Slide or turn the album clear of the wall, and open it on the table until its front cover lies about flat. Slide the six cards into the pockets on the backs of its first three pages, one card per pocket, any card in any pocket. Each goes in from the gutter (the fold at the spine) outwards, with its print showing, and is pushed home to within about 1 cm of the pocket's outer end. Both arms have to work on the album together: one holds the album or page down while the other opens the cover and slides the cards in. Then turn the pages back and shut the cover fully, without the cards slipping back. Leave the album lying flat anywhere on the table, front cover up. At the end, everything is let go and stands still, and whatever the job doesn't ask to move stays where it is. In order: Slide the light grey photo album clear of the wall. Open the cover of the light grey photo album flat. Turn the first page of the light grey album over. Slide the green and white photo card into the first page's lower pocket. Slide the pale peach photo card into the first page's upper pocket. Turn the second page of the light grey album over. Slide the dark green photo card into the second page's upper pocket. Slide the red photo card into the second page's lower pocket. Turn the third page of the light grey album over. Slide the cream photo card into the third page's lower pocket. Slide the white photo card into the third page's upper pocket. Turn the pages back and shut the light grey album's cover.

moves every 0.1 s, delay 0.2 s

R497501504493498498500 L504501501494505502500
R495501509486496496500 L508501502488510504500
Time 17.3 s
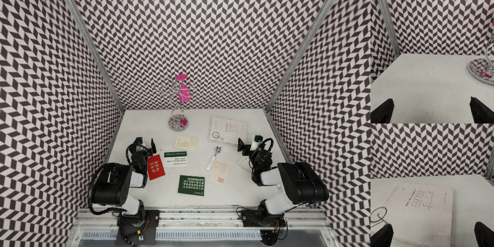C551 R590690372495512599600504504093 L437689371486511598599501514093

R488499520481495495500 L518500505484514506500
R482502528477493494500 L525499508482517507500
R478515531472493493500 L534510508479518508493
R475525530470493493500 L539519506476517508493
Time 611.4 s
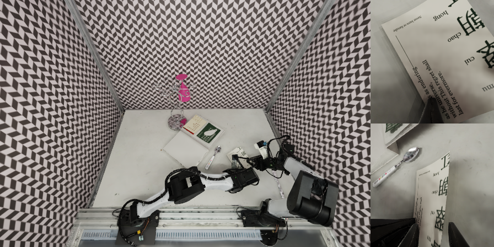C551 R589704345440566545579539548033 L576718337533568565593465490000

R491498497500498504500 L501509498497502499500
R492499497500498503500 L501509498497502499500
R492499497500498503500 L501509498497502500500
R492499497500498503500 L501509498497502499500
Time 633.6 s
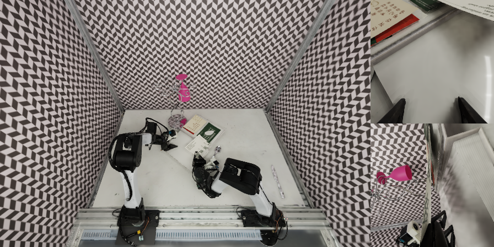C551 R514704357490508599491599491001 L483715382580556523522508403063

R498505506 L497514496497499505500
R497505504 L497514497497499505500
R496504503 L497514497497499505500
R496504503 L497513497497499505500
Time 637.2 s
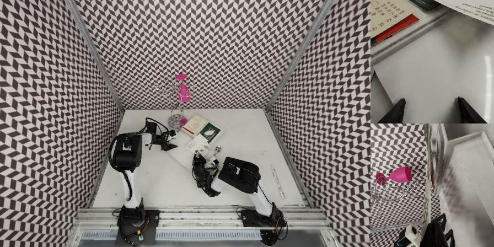C551 R515704359491508599492599491001 L483715382580556523522508403063

R496501501499497500500 L497514497497498505500
R495501500499496500500 L497513497497499505500
R494501499499496500500 L497513496497499505500
R495501499499496500500 L497513497497499505500
R495501499499496500500 L497514497497499505500
R495501499499496500500 L497514497497498505500
R495501499499496500500 L497513497497499505500
R495501499499496500500 L497514496497499505500
R495501499499496500500 L497514496497499505500
R494501499499496500500 L497514496497499505500
R495501499499496500500 L497514496497499505500
R495501499499496500500 L497513497497499505500
R495501499499496500500 L497514497497499505500
R495501499499496500500 L497513497497499505500
R494501499499495500500 L497513497497499505500
R494501500499494499500 L497514496497499505500
R495501501500494499500 L497514497497499505500
R496500502500494499500 L497513497497499505500
R497500502500495499500 L497513496497499505500
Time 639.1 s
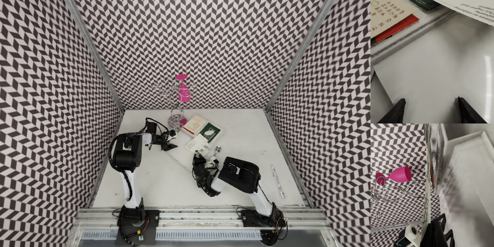C551 R515704360490508599492599491001 L483715382580556523522508403063

R497500502500496499500 L497514497497498505500
R497500501500496499500 L497514497497499505500
R497500500500497499500 L497514497497499505500
R497500499 L497513496497499505500
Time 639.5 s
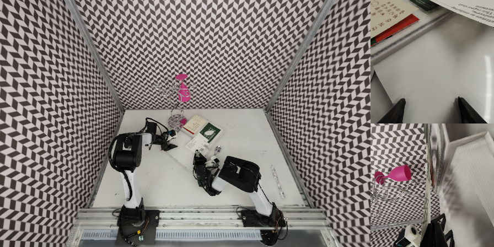C551 R515704361488508599492599491001 L483715382580556523522508403063

R496500499 L497513497497498505500
R496499499 L497514497497499505500
R496500499 L497514496497499505500
R497500499 L497514497497499505500
R497500499 L497513497497499505500
R497499499 L497513496497499505500
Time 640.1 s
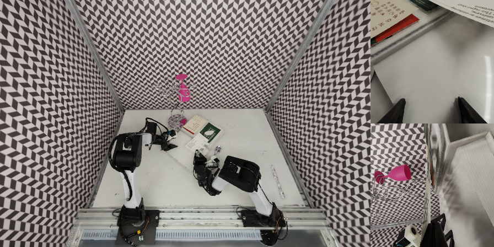C551 R515704361488508599492599491001 L483715382580556523522508403063

R497499499 L497514496497499505500
R497499499 L497513497497499505500
R497499499 L497514496497499505500
R498499499 L497513497497499505500
L497514497497498505500
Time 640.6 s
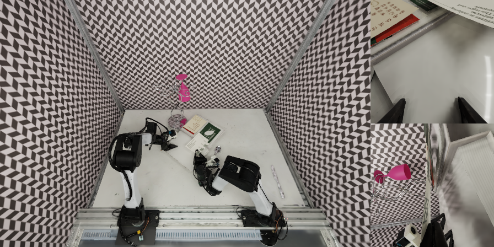C551 R515704361487508599493599491001 L483715382580556523522508403063

L497514496497499505500
R501499501 L497513496497499505500
R502499501 L497513497497498505500
R503498502 L497514496497499505500
R504498503501500500500 L497514496497499505500
R504498504 L497514497497499505500
R505497504 L497514497497499505500
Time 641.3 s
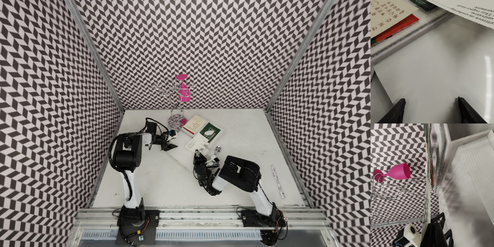C551 R515704361486508599493599491001 L483715382580556523522508403063

R505497504 L497513497497499505500
R505497503 L497513496497499505500
R505497503 L497513497497499505500
R505497503 L497514497497498505500
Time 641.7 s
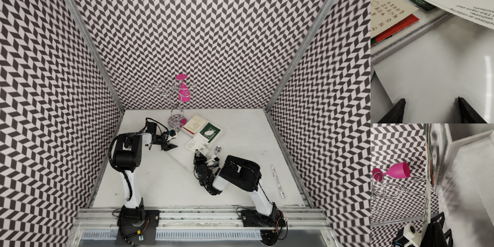C551 R515705361485508598494599491001 L483715382580556523522508403063

R504497503 L497514497497499505500
R504497503 L497514496497499505500
R504497503 L497514497497498505500
R504497503 L497513497497499505500
R503497502 L497513497497499505500
R503498501 L497514497497499505500
R502498501 L497513497497499505500
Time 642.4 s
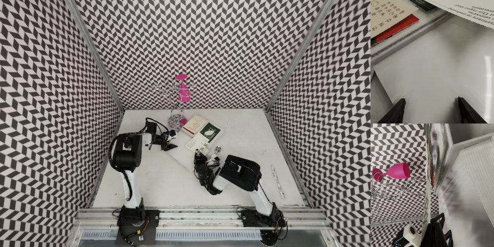C551 R516705362485508598494599491001 L483715382580556523522508403063

R502498501 L497513497497499505500
R502498501 L497514496497499505500
R502498501 L497513497497499505500
R502498501 L497514497497499505500
R502498501 L497513497497499505500
R501498501 L497514497497499505500
R501498501 L497514496497499505500
R501498500 L497514496497499505500
R501498500 L497513497497499505500
L497514497497498505500
R502499501 L497514497497499505500
R504500502 L497514496497499505500
R505500503501501499500 L497513497497499505500
R505501503 L497514497497499505500
R504501502 L497514497497499505500
R502501500 L497514497497498505500
L497514497497498505500
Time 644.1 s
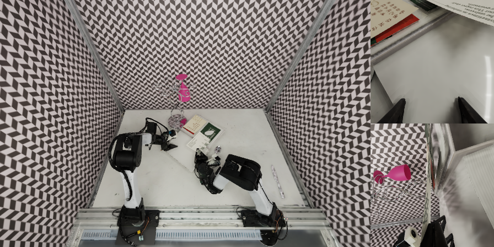C551 R517704363486508599493599491001 L483715382580556523522508403063

L497514496497499505500
L497514497497499505500
L497514497497499505500
L497513497497499505500
L497513496497499505500
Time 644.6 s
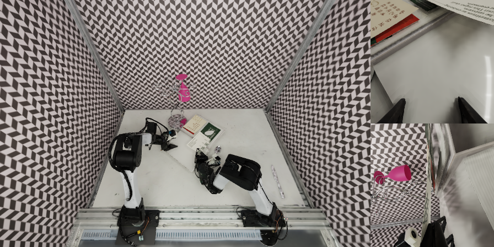C551 R517704363486508599493599491001 L483715382580556523522508403063

L497513497497499505500
L497513497497498505500
L497514497497499505500
L497513497497499505500
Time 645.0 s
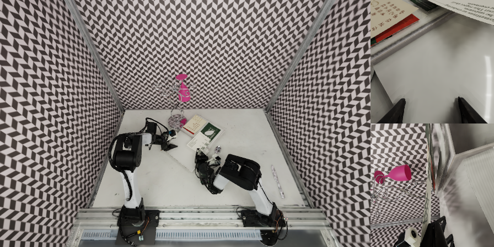C551 R517704363486507599494599492001 L483715382580556523522508403063

L497514496497499505500
R500501500500500499519 L497514497497498505500
R500501500500501499519 L497514497497499505500
R499498500500501501513 L497513497497498505500
R496488501503500505500 L497513497497498505500
R496485502503500506500 L497513497497499505500
R496485502503500506500 L497514496497499505500
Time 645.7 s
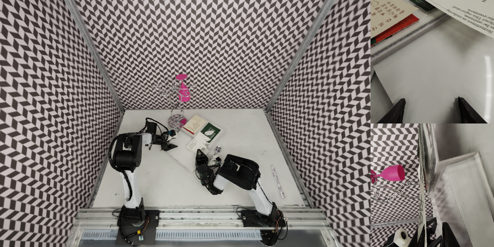C551 R518708362486511598500599489019 L483715382580556523522508403063

R496485502503500506517 L497514497497499505500
R496486502503500506517 L497513497497499505500
R497487501503500505509 L497514497497498505500
R498490501502501504500 L497514497497499505500
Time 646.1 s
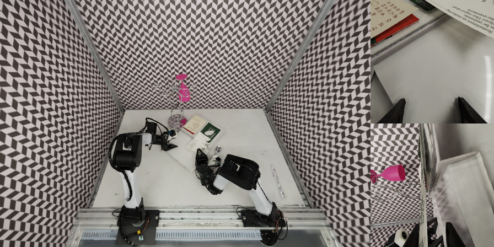C551 R518708363486511598499599489031 L483715382580556523522508403063

R499494500 L497514497497499505500
R500497500 L497513496497499505500
R501500500500500500512 L497513497497498505500
R501501500500500499512 L497514497497498505500
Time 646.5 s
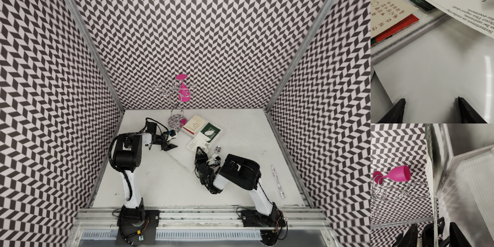C551 R517705363487508599495600492035 L483715382580556523522508403063

R500502500500500499507 L497514497497499505500
R500502499 L497514496497499505500
R500502499 L497513497497499505500
R500502500 L497514497497498505500
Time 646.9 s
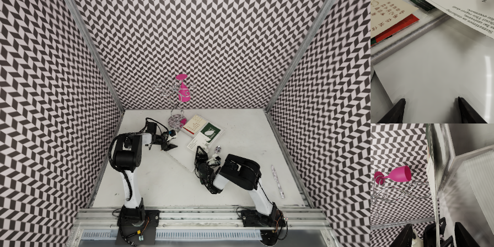C551 R518704363487507599494600492047 L483715382580555523522508403063

R501502500 L497514496497499505500
R501502500 L497514496497499505500
R500502500 L497514496497498505500
R500502499 L497514497497498505500
R500502499 L497513497497499505500
R500502500 L497513497496498505500
R500502500 L497514497496498505500
R500502500 L497513497497498505500
R500502500 L497513497497498505500
R500502500 L497514497496499505500
L497514497496499505500
R500502500 L497513497497498505500
L497514496497498505500
R501502491 L497514496497499505500
R503502482 L497514497497498505500
R503502477498499500500 L497514497496498505500
R504501477 L497514496496498505500
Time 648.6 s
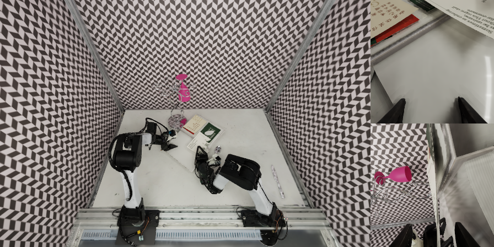C551 R518704363487507599495600492047 L483715382580555523522508403063

R504496481498501502500 L497514496497498505500
R504493482497501503500 L497514497497499505500
R504492475496501503500 L497513497497498505500
R506493468494501501500 L497513497496498505500
